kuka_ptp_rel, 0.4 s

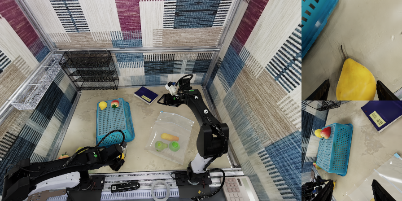R joints 6 96 84 -46 -43 8, 394 -155 219, 32 71 -63, 29 -70 -65, 60. L joints -62 61 26 -36 -9 -20, 116 135 31, 26 -21 -94, -65 -76 -1, 74. Camera -110 -75 883, 62 -1 -79, -4 -100 -2

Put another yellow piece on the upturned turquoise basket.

L: PTP_REL {A1 0.02, A2 0.13, A3 -0.16, A4 0.36, A5 -0.02, A6 0.01}
L: GRIP(74.4)
